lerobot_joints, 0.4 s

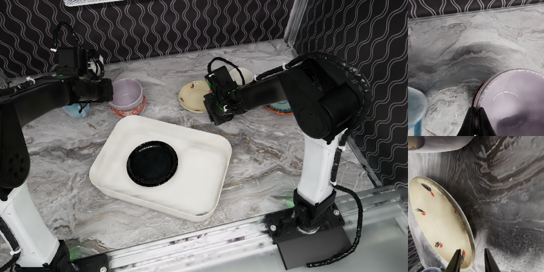R joints 22 108 56 -2 4 95, 416 -150 29, 58 16 -80, -77 -21 -60, 27. L joints -14 111 78 -15 5 -3, 499 170 108, 61 -23 -75, -25 -96 10, 7. Camera -128 1 723, 54 -13 -84, -23 -97 0
{"right_j1.pos": 21.8, "right_j2.pos": 107.6, "right_j3.pos": 56.3, "right_j4.pos": -1.9, "right_j5.pos": 4.0, "right_j6.pos": 95.3, "right_grip.pos": 28, "left_j1.pos": -14.1, "left_j2.pos": 111.5, "left_j3.pos": 78.4, "left_j4.pos": -15.2, "left_j5.pos": 5.1, "left_j6.pos": -2.6, "left_grip.pos": 8}

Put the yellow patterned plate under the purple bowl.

{"right_j1.pos": 21.9, "right_j2.pos": 99.5, "right_j3.pos": 56.2, "right_j4.pos": -7.6, "right_j5.pos": 4.0, "right_j6.pos": 95.8, "right_grip.pos": 30, "left_j1.pos": -14.8, "left_j2.pos": 109.2, "left_j3.pos": 85.0, "left_j4.pos": -23.8, "left_j5.pos": 4.7, "left_j6.pos": -3.2, "left_grip.pos": 0}
